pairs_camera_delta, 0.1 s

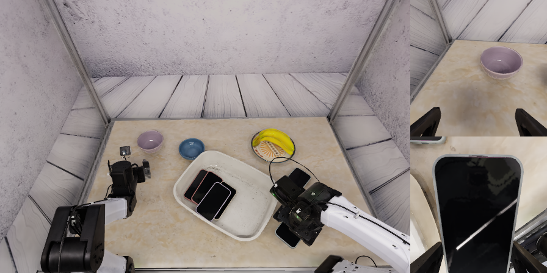R 285 292 774, 13 55 82, 72 52 -46, 75. L -284 106 939, -16 -43 89, 99 -10 13, 87. Camera 885, -2 -66 -75

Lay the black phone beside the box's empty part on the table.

R: position x=+17 y=+16 z=+20 rotation rx=+3.1 ry=-0.8 rz=+1.4 grip=-15 | L: position x=+0 y=+0 z=+0 rotation rx=+0.1 ry=+0.0 rz=+0.0
